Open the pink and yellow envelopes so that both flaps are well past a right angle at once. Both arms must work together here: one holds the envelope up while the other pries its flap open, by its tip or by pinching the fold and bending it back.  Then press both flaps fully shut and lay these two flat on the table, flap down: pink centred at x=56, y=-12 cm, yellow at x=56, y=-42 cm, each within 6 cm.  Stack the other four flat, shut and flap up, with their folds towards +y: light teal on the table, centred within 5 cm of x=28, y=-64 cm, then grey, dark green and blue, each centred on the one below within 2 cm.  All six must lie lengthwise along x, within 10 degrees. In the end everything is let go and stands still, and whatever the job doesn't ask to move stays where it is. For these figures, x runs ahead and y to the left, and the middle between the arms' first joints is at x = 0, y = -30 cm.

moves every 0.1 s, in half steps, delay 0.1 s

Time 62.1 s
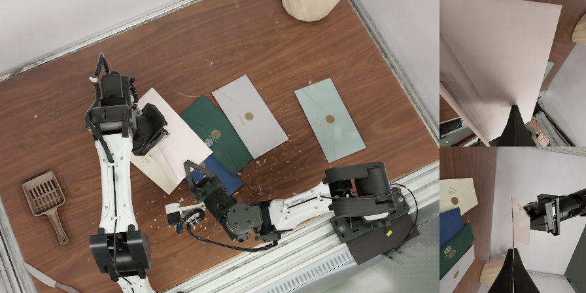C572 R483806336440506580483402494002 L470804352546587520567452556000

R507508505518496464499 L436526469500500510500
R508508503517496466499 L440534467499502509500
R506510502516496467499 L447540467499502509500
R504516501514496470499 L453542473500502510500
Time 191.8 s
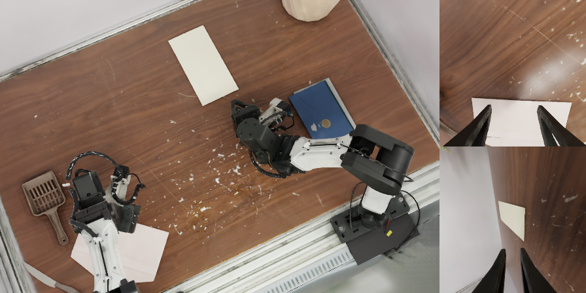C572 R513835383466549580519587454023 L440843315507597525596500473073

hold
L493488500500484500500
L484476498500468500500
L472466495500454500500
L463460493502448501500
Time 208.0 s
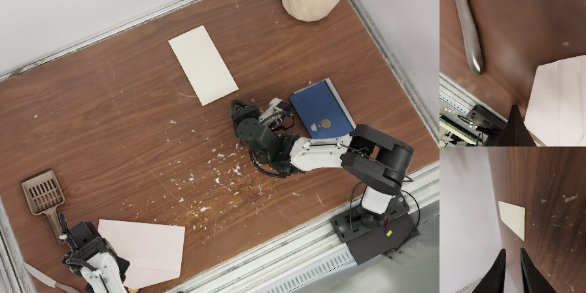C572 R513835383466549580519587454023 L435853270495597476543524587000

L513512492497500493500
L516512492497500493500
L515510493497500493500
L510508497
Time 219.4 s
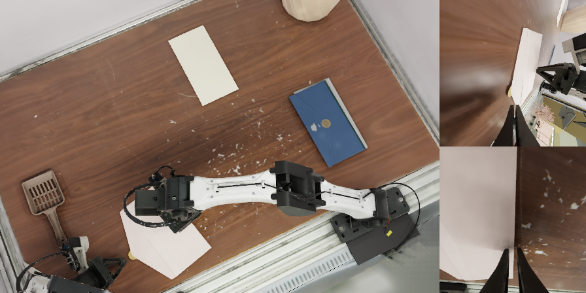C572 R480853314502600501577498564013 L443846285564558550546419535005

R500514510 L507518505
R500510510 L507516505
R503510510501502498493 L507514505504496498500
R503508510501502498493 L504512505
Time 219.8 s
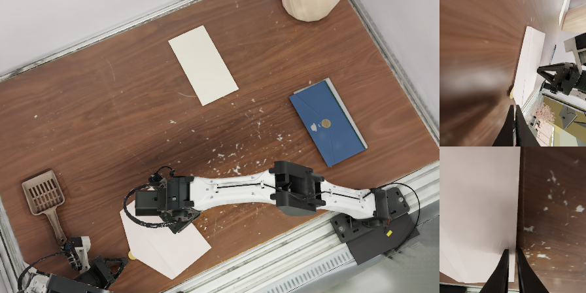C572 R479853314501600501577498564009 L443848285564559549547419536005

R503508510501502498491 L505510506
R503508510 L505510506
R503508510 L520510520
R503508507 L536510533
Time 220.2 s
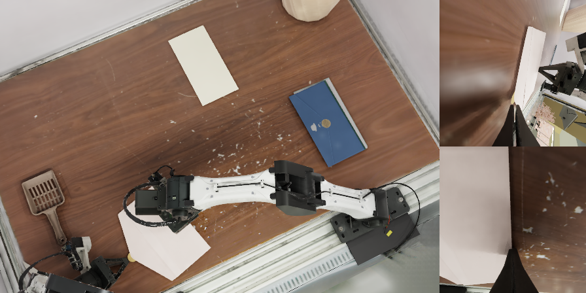C572 R479853314501600501577498564000 L444849286564558550546419536005

R502506504 L544502541504496498514
R503506502 L537492544506492502514
R502504501 L531484547508490503521
R502504501 L532482548507488500514
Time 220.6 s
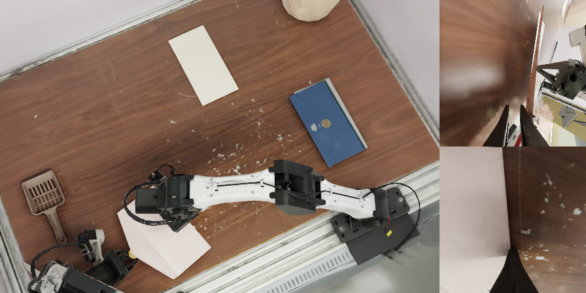C572 R479854315501600501577498563000 L452848290566559547547419535025

R502504501 L532486548506490499520
R502504501 L533490546505488496513
R502504501 L531494547505488496514
R502504501 L531498547507488497507
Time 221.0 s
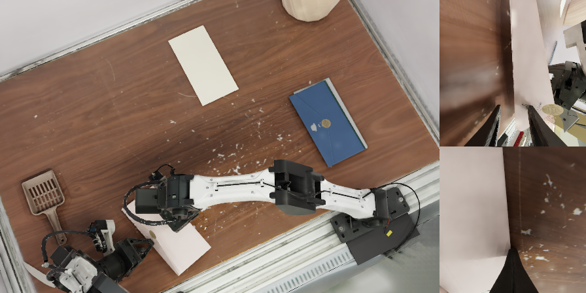C572 R479854315501600501577498564000 L459846295565559547548420536047

R502504501 L528502550508490499496
R502504501 L526506550508490499493
R502504501 L511498540510490497478
R502504501 L496488529510490497482
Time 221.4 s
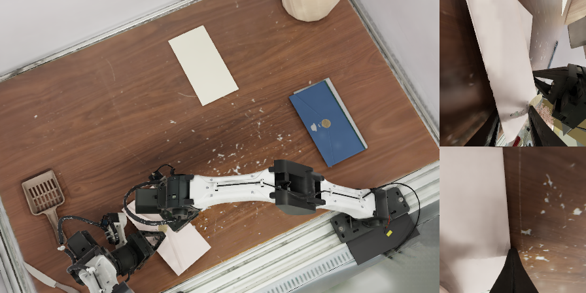C572 R479854315501600501577498564000 L465847300565560546547420537032

R502502501 L489478522511490498474
R502498501 L490474517512494501484
R503486502500500500514 L493472517512496501480
R506476502500502500506 L494470518510498500488
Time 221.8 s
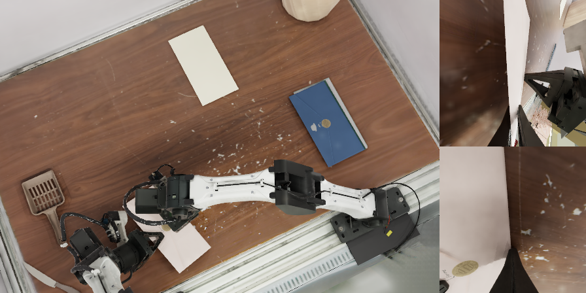C572 R480854315502600502577498564002 L466845301565558549545418537005

R526458511500502500507 L497474518509498501495
R541440515 L495488514503498507500
R550428519504496505508 L494476505503498507500
R551416524511494508505 L493464500504498505500
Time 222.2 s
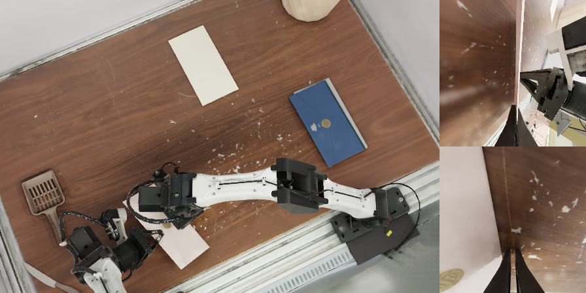C572 R486853318506600503577494563010 L466841301565557550544418537002

R532408518526486516506 L490464500505498506499
R516404509535480523500 L492472501507500505499
R507408505543476526505 L493482503505500503499
R502414494546472528500 L492488504507500505499
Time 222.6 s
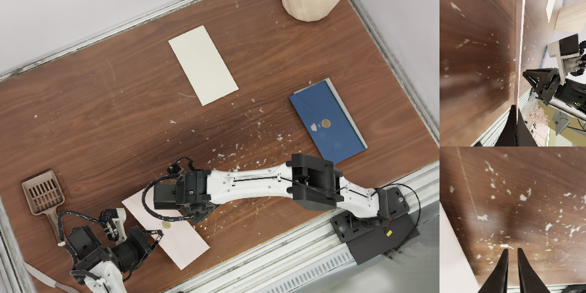C572 R494848321506598518572484567017 L466837300565557549543418538002

R500418493549472528505 L491486509508500506499
R498418499549474528500 L490484510510500507499
R495414504548476529505 L491476540508502506499
R494414508545476530500 L493472569507502505499
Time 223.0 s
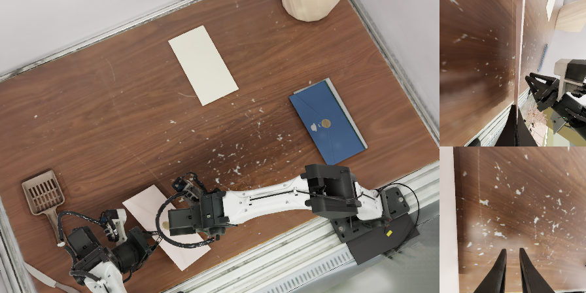C572 R498845319498592540561470573022 L466835301565557549543418539002

R491418509536482528500 L493476571507502505499
R490420507533484529500 L491478585508498503499
R491420506533484529500 L489478591506494502499
R494424501530484527500 L491476592508496503499
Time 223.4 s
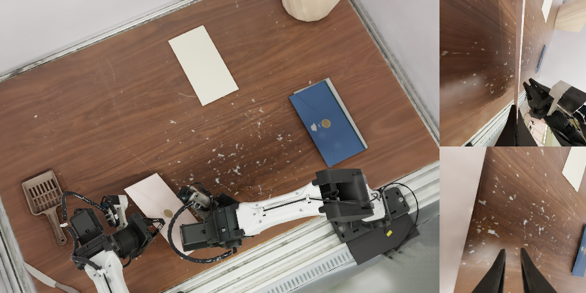C572 R501841320489583555555459572024 L468832309568558545543419540002

R494420501532482528506 L489472601508496503499
R493418503533482529506 L490470603509496501499
R493420503530484527500 L490472596509496501499
R492418504532484528500 L492472597509496501499
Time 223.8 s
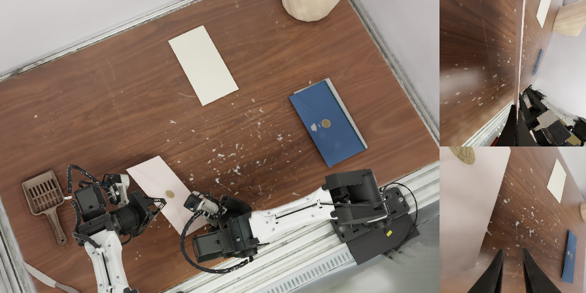C572 R504838321481572567549448570029 L469829322569558544542419541002

R492418504532482528500 L495470600509498501499
R494422505530484527500 L496472595509498501499
R489418505531482529507 L496472598509498501499
R485416504532482530507 L497472596507498500499
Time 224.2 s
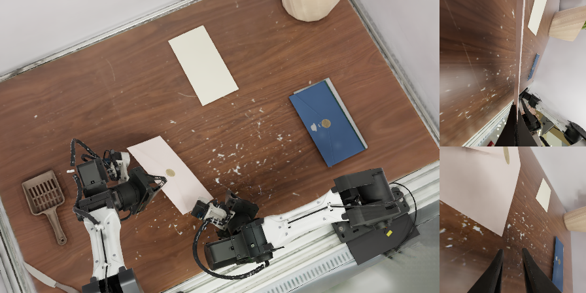C572 R506835322472560575544439566032 L469825334569558543541419542002

R484420501529484528500 L496474591507498500499
R475418504531484529500 L497476584507498500499
R468420507528484530500 L498480572506498502499
R467422508526484529500 L499484566506500502499
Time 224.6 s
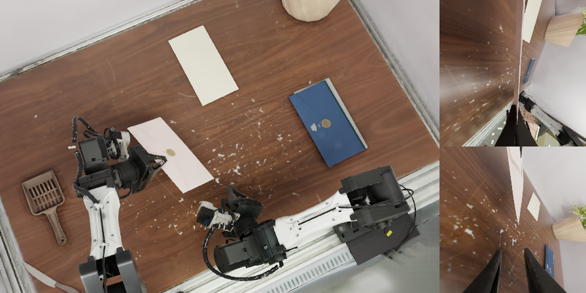C572 R506832325462545581538428558036 L470821347570558542541419543002

R467424501516488529500 L498490548506500502499
R459424503520486531506 L497496532506500502499
R456428503523484533506 L496498519506498502499
R459430505524484532500 L494498518509498501499
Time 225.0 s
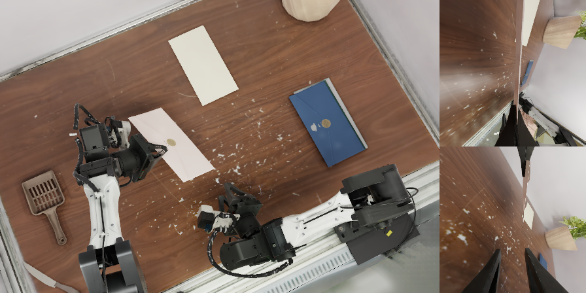C572 R504831326455536582535422553041 L470821349570558542540420544002

R453426501520486534500 L495498521509500501499
R450426501517488534500 L495498521510500503499
R454434499517488532500 L496498519510500503499
R460438501518486530500 L496496517510500503499
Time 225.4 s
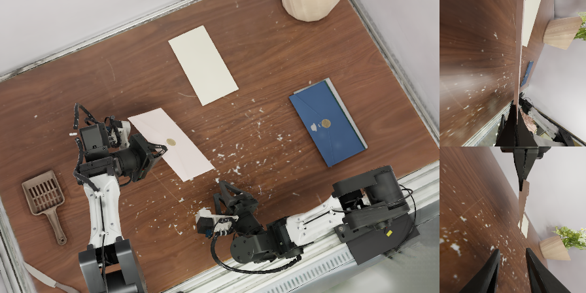C572 R501829327448523582533417545041 L470821350570558542540419543002

R465436497513490529500 L497496510506500502499
R471432496508492530500 L498498506
R475430494502492531500
R481438496499494529500
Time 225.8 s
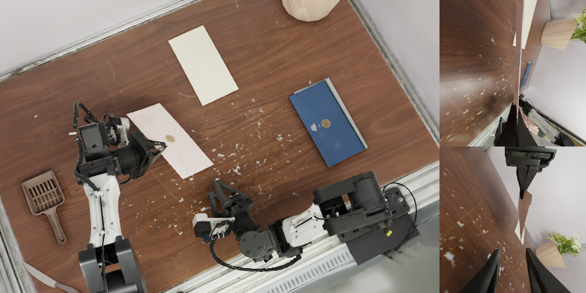C572 R498828327443515581534415539041 L469820352569557544541418541002

R485448497497494525500
R485456497496496522500
R488458496495496521500
R488464496494496518500
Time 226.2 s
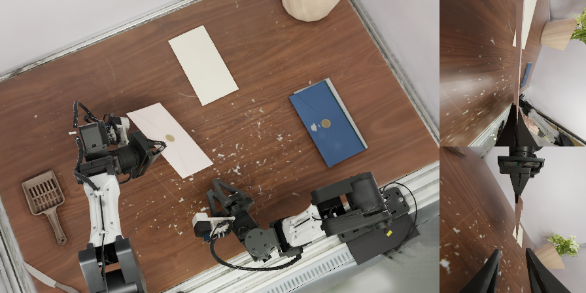C572 R497825327442512581538416539041 L469820352569557544541418541002

R489470495495496514500
R491476496497496510500
R492478497497498508500
R494486498
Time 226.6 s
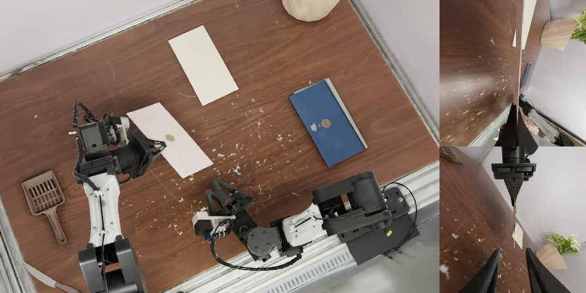C572 R497823327441510580541418540041 L469820352569557544541418541002

R497492498
hold
R498506499
R500506500
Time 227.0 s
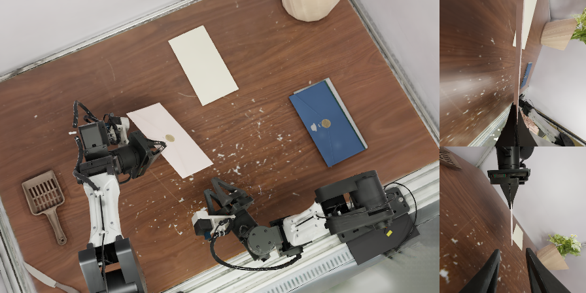C572 R496821327441509580543419541041 L469820352569557544541419541002

R498504499
R500504500
hold
hold
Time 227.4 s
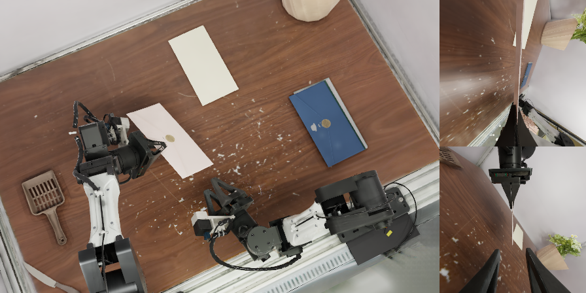C572 R496821327441510580542419541041 L469820352569557544541419541002

hold
R479500522
R460498543
R460500543
R459514540
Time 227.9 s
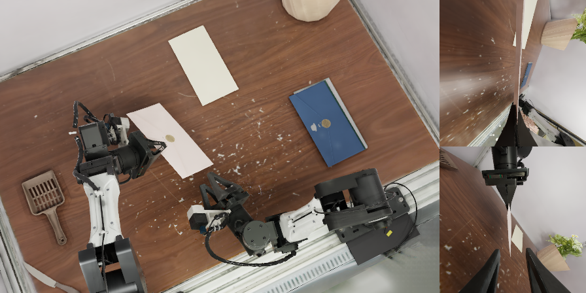C572 R492818333443508582546421541041 L469820352569557544541419541002

R457526536504496491500
R460528533504494491494
R466526530503496492494
R482522514503496492488
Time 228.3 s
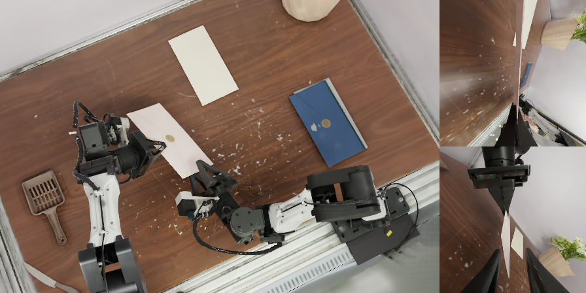C572 R487819339443508581546421541036 L469820352569557544541419541002

R489520502503496492491
R492520497503496492495
R494520498504498491500
R496520499504498491500
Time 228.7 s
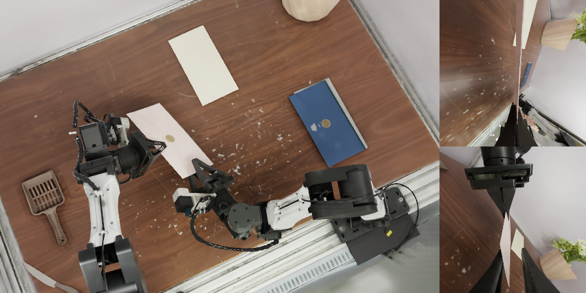C572 R485820339441509581545421541028 L469820352569557544541419541002

R498516499503498492500
R500508500501500496472
R502502501501500498472
R502502501500500500488
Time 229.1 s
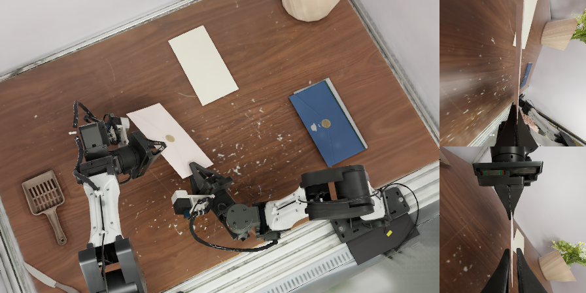C572 R485822339441510580542419541002 L469820352569557544541419541002

hold
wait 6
L503500500500502500523
L506500499500502500523
L487480488500502500521
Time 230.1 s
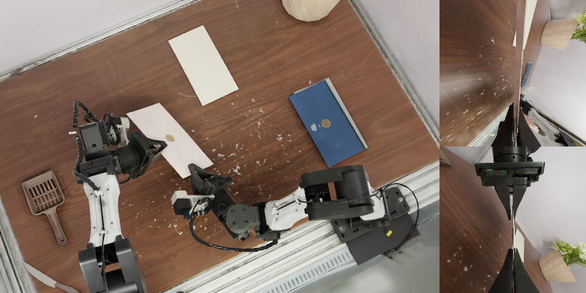C572 R485821339441509580543419541002 L469820352569557544541419541023

L467460474500500500505
R501504498 L467460477
R501504498489502512499 L455464463503496500500
R501502498480504525499 L450466450504496501500
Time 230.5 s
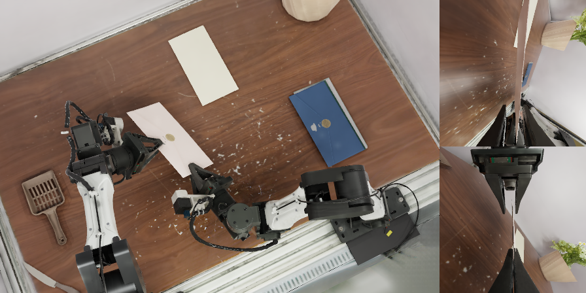C572 R485821339441509580544420541002 L464818350568559544542420542027

R501504498475504531499 L445464443506494499500
R501504498462506549499 L439470437507490500505
R503504500452508564499 L441480431507488500505
R501502498441510576499 L444488428506486502500
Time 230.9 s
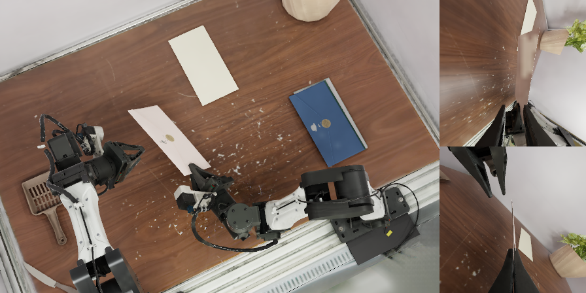C572 R485821339441509580560438551001 L453815343564559550541419542032

R500502500437510581499 L444490428508484503500
R500502500435510584499 L441490431509484504500
R500502500437510585499 L443492432510484503500
R500502500453508562499 L464492450507492500500
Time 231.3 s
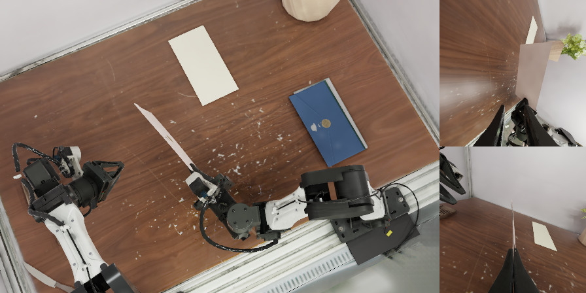C572 R485821339441510580579489560001 L439815333554559560539419544032

R500502500444508575499 L485492462506496499500
R501502498429510592499 L498490472506498499500
R500502500428510594499 L505488479505500496500
R500502500434510586499 L507488483505500496500
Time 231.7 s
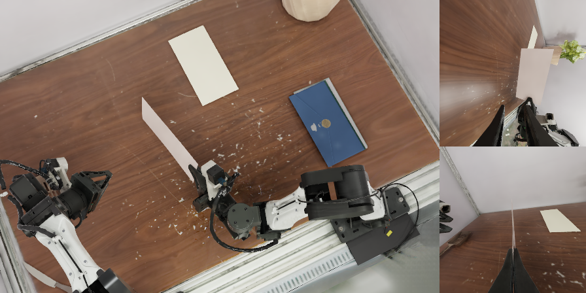C572 R485821339441510580578533554001 L436815330552559561540420544032

R477502518446514565499 L509490487503500495500
R453502535453518548499 L510490490503500495500
R446502538466516530499 L510490490503498495500
R439506540468516521499 L508490489503498495500
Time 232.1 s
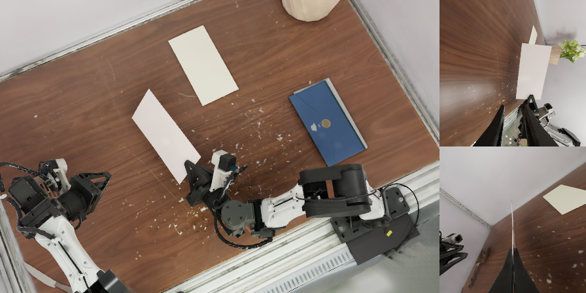C572 R480820344444511582564568535001 L437815330553559561540419543032

R438516539468514514499 L507490490
R442520533473510507499 L505492493
R442520537471512506499 L504498498
R439526537468512507499
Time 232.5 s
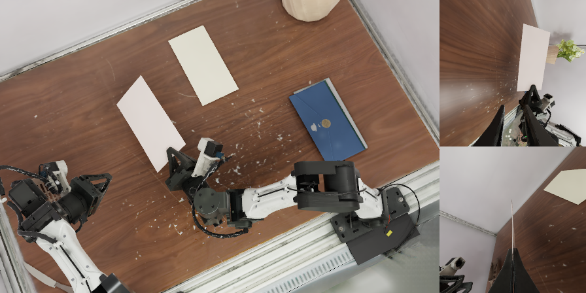C572 R471819350449517584557580519001 L437813328553557563539418542032

R444524534472510505499
R444526536471512506499
R443530538469512505499
R448526532472510505499
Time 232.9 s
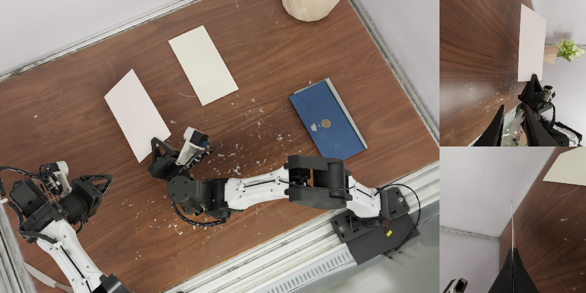C572 R460819357452524585550587503001 L438813328553557562539418542032

R447528536469512505499
R446530538468514507499
R451528534472512505499
R453536535470512503499
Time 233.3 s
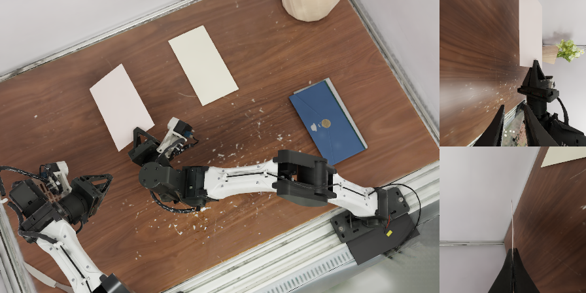C572 R449820364456532584538591486001 L438813328553557562538418542032

R453544535469512502499
R453540531472510502499
R476554520478508496499
R499568509484504488499
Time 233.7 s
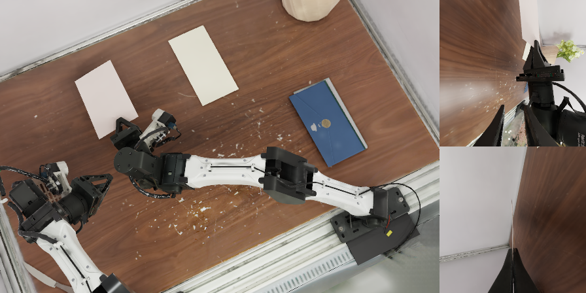C572 R441822370457538582530592474001 L438813328553557562538418542032

R504566501489502487499
R504556498494500488499
R503532500496500492499
R503516500499500494499
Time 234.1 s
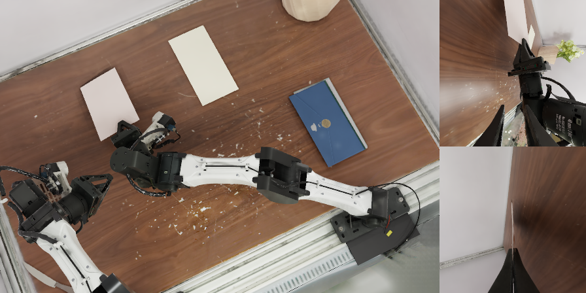C572 R441831370459543581532589469002 L438813328553557562538418542032

R503510500500500493499
R504510501500498493499
R503512500500498493514
R504514498500498493506
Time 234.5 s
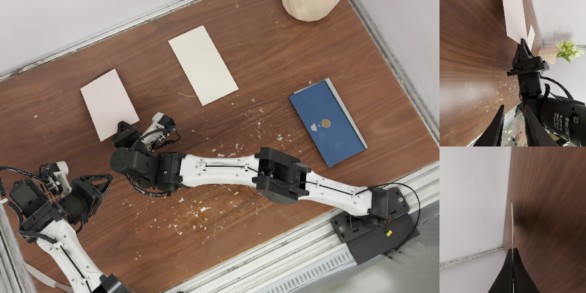C572 R441831370459543580532589469006 L438813328553557562538418542032

R507534490500500493509
R508554481500500493500
R511572471500500493515
R512578467501500496511
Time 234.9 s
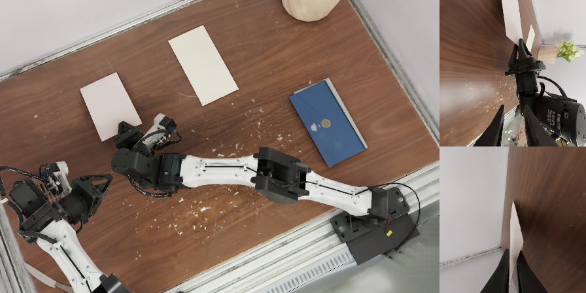C572 R443836370460544580534589468016 L438813328553557562538418542032

R512566459501500498507
R511550454
R509530453
R513518455505504503500
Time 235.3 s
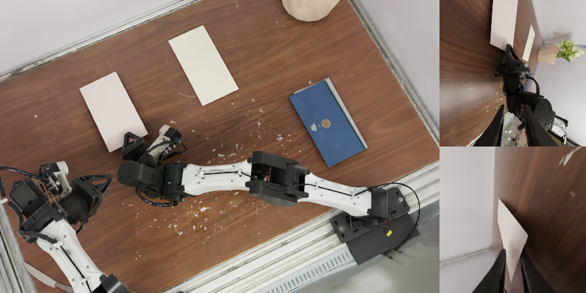C572 R445848363460546579536587468023 L438813328553557562538418542032

R518496454505504503500
R523478450505504503500
R524452453505504503500
R521434456
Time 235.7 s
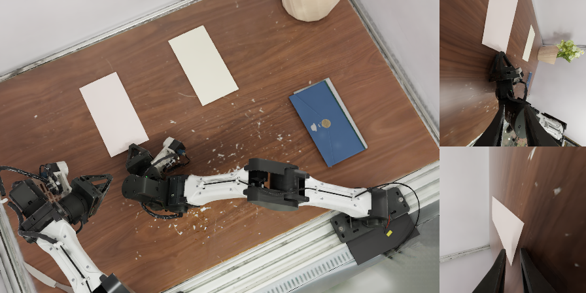C572 R447851358460545580536588468023 L438813328553557562538418542032

R518426461
R517422470504504501500
R514430480504504501500
R515438486506504499500
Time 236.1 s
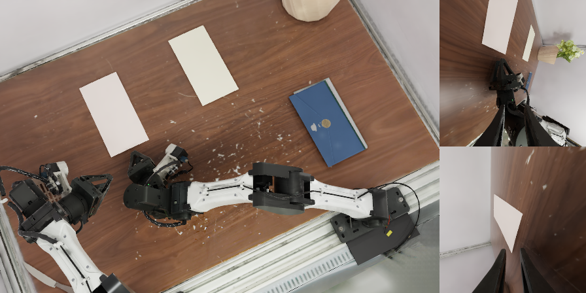C572 R449846353460546579537587468023 L438813328553557562538418542032

R514442488
R513440485
R513436482
R511432481506502502500
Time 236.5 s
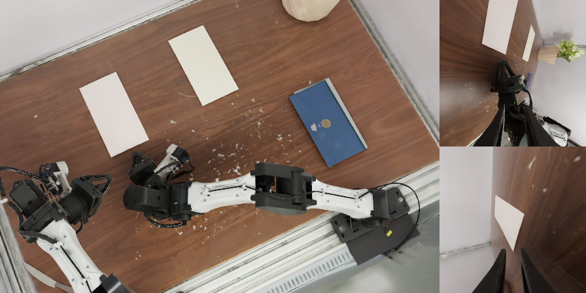C572 R449845352461546579538587468023 L438814328553557562538418543032

R512434484
R511442488
R511450491
R513456492
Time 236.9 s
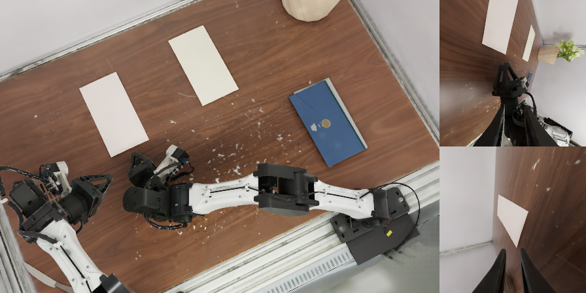C572 R449842351460545580537587469023 L438814328553557562538418543032

R511456491
R510456493
R507456493
R503468495
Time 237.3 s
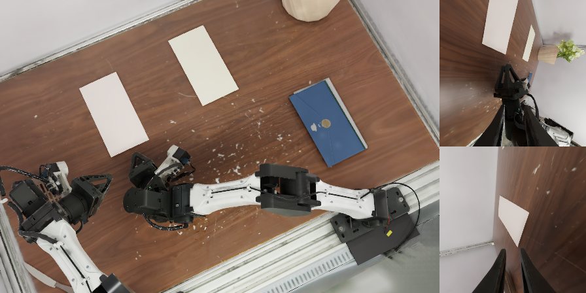C572 R450838350460544580536588470023 L438814328553557562538418543032

R503490500
R503508502
R502514501
R500514500
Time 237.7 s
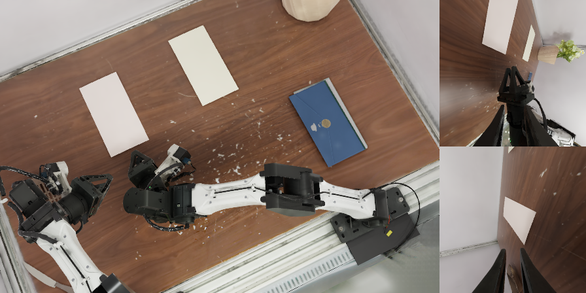C572 R451835350461543581535589470023 L438814328553557562538418543032

R500512500
R500512500
R500512500
R500512500
R500512500
R500512500
R513494499505492486523 L500494500500500500522
R524476500510486475523 L500488500500500500522
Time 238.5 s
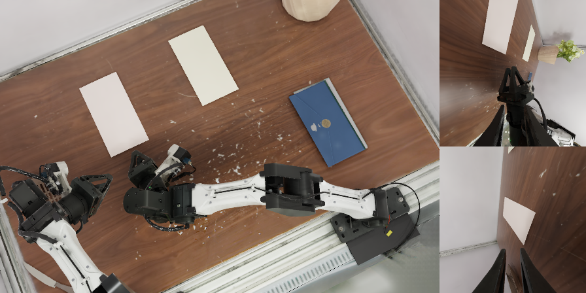C572 R451836350461543581537588471033 L438814328553557562538418543042

R534454500513484472536 L500482500500500500531
R530418499512484479523 L499478502500500500519
R523398499510486490513 L496474502502500501510
R518406498507488493500 L495472504
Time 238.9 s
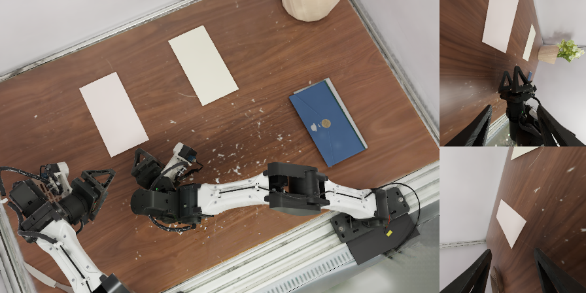C572 R458832350462545581554582480068 L438812328554557562537418544072

R511436498505492496500 L498478503
R511456498506492492523 L498480503503500502519
R511466498504492491523 L498480503503500502519
R514460498504492491513 L497478505503500502511
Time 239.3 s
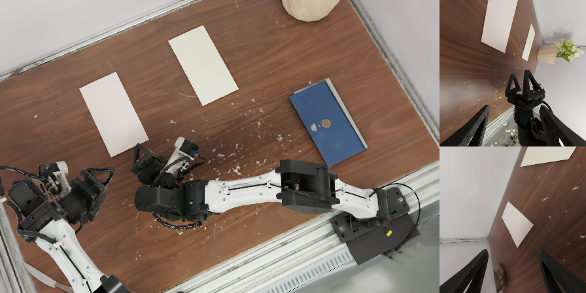C572 R460830350463545581559579484090 L438812328554557561537418544090

R511448498503492495500 L495478504
R508442499504492498500 L495476504
R508444499504492498500 L497478505
R508450499504494498500 L495480504
